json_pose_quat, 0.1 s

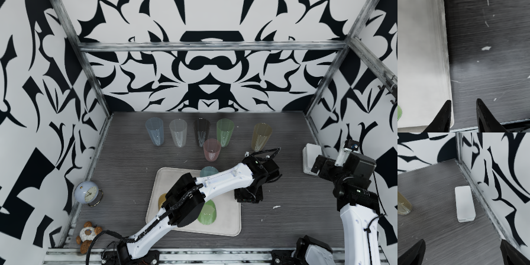R 272 -421 228, 76 -32 -57, -38 -92 0, 89. L 207 -130 56, -3 -7 -100, -9 -99 7, 30. Camera -118 66 894, 63 -1 -78, 0 -100 0
{"right": {"position": [0.272, -0.421, 0.228], "rotation": [0.091, 0.869, -0.172, 0.455], "gripper": 0.089}, "left": {"position": [0.207, -0.130, 0.056], "rotation": [0.034, 0.998, -0.043, -0.011], "gripper": 0.030}}

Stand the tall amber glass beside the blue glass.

{"right": {"position": [0.272, -0.421, 0.227], "gripper": 0.090}, "left": {"position": [0.235, -0.120, 0.089], "rotation": [0.037, 0.994, -0.085, 0.063], "gripper": 0.039}}
